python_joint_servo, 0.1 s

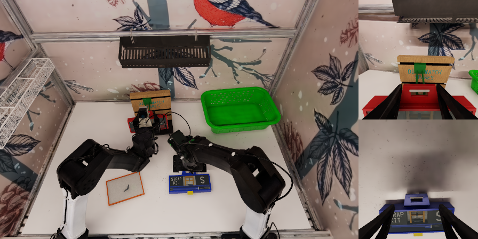R joints 40 103 67 -43 9 40, 289 -99 53, 22 -1 -97, -1 -100 0, 82. L joints -37 119 59 63 -43 1, 486 85 185, 99 11 3, 11 -99 3, 63. Camera -116 -58 876, 63 0 -77, -2 -100 -1
right.servo_j([0.694, 1.792, 1.163, -0.757, 0.152, 0.692])
right.gripper.move(0.082)
left.servo_j([-0.646, 2.084, 1.037, 1.102, -0.755, 0.010])
left.gripper.move(0.063)

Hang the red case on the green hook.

left.servo_j([-0.635, 2.164, 1.061, 1.165, -0.734, 0.041])
left.gripper.move(0.022)
